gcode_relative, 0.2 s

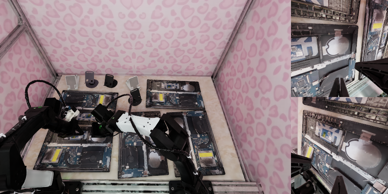R 236 159 89, 6 60 -80, 25 -78 -57, 0. L 236 227 106, 10 -53 -84, 1 -85 53, 0. Camera -139 -80 882, 62 -2 -79, -1 -100 2

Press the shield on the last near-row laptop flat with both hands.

T1 G91 G1 X-9.7 Y20.1 Z-0.3 A0.7 B-0.7 C0.4 S0.0
T2 G91 G1 X-9.3 Y20.3 Z-0.8 A0.9 B0.0 C1.6 S0.0
